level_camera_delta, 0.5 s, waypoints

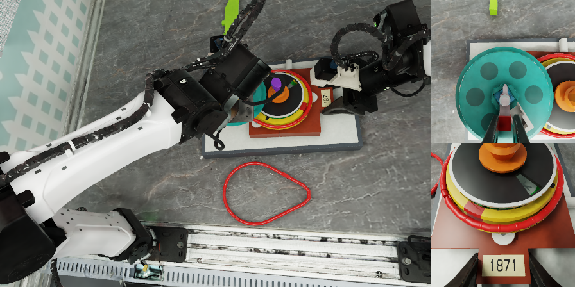R 111 662 311, -70 71 2, 3 0 100, 50. L -87 585 289, 2 86 50, 100 0 -3, 12. Camera 712, -19 93 32, 98 20 0

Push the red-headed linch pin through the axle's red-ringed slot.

R500500500500500500459 L499503499499500501511
